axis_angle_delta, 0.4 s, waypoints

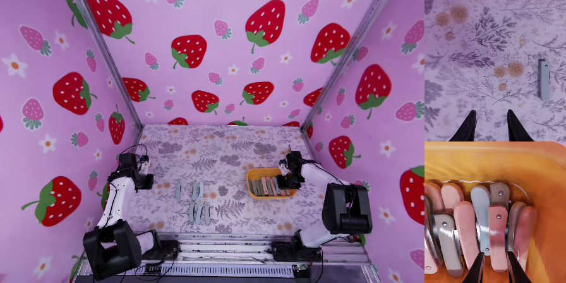R 284 -308 49, 13 1 -99, 4 -100 -1, 25. L 261 368 126, 36 -1 -93, -1 -100 1, 34. Camera -104 52 895, 63 1 -78, 1 -100 0

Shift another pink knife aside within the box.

right position: 0.9 0.1 -1.9; rotation: -0.03 -0.87 0.50 2.4; gripper: 2.6
left position: 0.0 0.0 0.0; gripper: 3.4
